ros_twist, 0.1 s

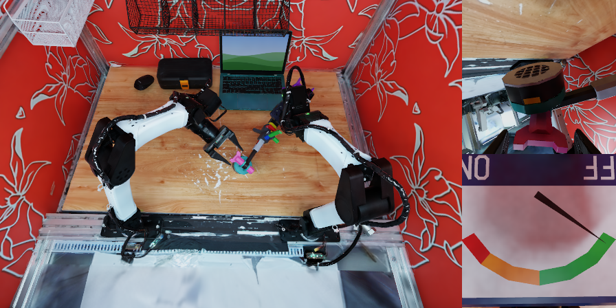R 383 -205 144, 66 10 -74, -45 -74 -50, 33. L 207 -39 158, -44 -73 -52, 68 -65 35, 60. Camera -154 -33 869, 46 0 -89, 2 -100 1

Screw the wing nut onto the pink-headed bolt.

right_twist: {linear: {x: 0.000, y: 0.000, z: 0.000}, angular: {x: 0.00, y: 0.00, z: 0.00}}
right_gripper: {position: 0.021}
left_twist: {linear: {x: 0.000, y: 0.000, z: 0.000}, angular: {x: 0.00, y: 0.00, z: 0.00}}
left_gripper: {position: 0.060}
